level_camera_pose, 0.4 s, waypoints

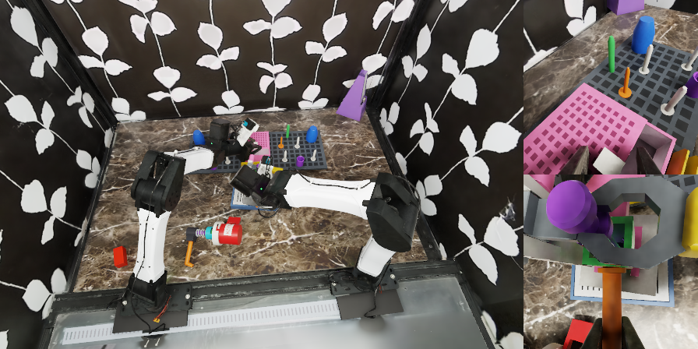R -23 756 424, -17 83 53, 97 24 -7, 13. L -34 801 660, 72 48 51, 58 -1 -81, 37. Camera 880, -1 84 55, 100 1 0
R494689356483583553597524493013 L491700415572548551558499419037

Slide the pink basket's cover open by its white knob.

R500689358454583532582526551000 L491700415572548551558499419036
